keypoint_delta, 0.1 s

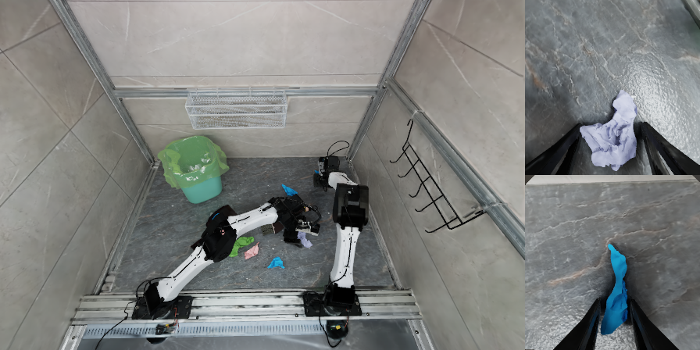R 308 888 696, -1 83 55, 100 0 2, 38. L 173 888 383, 52 83 -20, -34 -1 -94, 80. Camera 902, 0 77 64, 100 0 0

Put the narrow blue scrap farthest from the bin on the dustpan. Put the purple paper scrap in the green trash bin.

R499505500506502498494502498 L499505501500502506493503497
